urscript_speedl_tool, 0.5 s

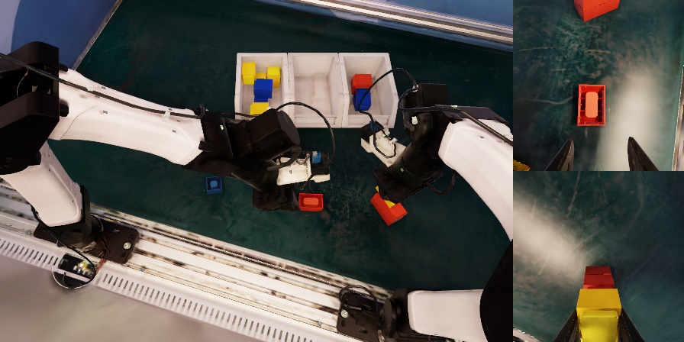R 259 624 264, 2 100 5, 88 -4 47, 31. L 68 635 257, 59 81 -8, -1 -9 -100, 48. Camera 699, -1 90 44, 100 1 0

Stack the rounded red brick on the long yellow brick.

speedl(in_tool([0.000, -0.001, 0.000, 0.00, 0.00, -0.01]), a=5) # right
rq_move(255) # right
speedl(in_tool([-0.005, 0.001, 0.008, 0.00, -0.01, 0.02]), a=5) # left
rq_move(130) # left
